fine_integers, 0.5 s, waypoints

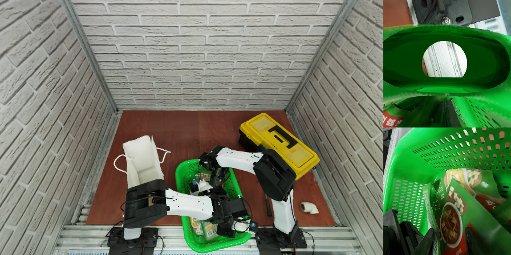R 110 -14 69, -71 26 -65, 70 35 -62, 36. L 29 -109 30, -13 -41 -90, -96 27 2, 0. Camera -121 59 883, 63 1 -78, 1 -100 0
11039,-1429,6919,-14088,-18223,3233,3624,2907,-10920,3017,16657,-21903,3626,0

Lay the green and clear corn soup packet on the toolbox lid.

9237,-1041,7519,-12686,-19915,4442,2614,2907,-10920,3217,16667,-21885,3656,0
